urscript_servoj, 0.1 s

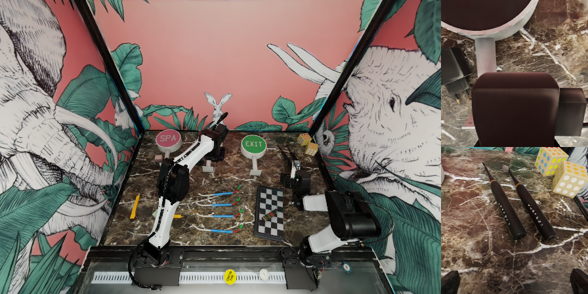R joints 2 90 22 40 13 -4, 376 -336 70, 85 -22 -47, -16 -97 18, 97. L joints -28 129 117 -64 -7 -25, 446 82 111, 27 -1 -96, -5 -100 0, 43. Camera -118 60 892, 64 -1 -77, 0 -100 1
servoj([0.0279, 1.5734, 0.3763, 0.6937, 0.2320, -0.0689]) # right
rq_move(0) # right
servoj([-0.4874, 2.2499, 2.0503, -1.1191, -0.1299, -0.4375]) # left
rq_move(143) # left

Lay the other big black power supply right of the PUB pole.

servoj([-0.4972, 2.3191, 2.1795, -1.1578, -0.1504, -0.4594]) # left
rq_move(255) # left
